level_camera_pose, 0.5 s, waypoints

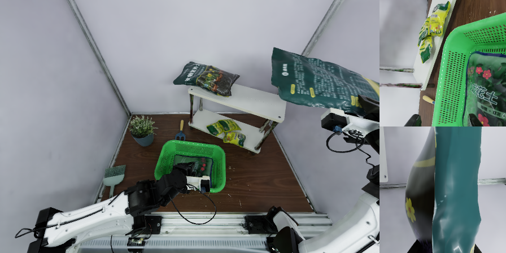R 437 236 269, 9 -1 100, 6 -100 -2, 35. L 10 554 229, 55 47 69, 7 80 -60, 45. Camera 792, -1 76 65, 100 1 0
R609559317509499600506400498035 L502639307555547569507580440045

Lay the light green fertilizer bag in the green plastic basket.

R605562316502499600505400499000 L483620312545539580572538442046
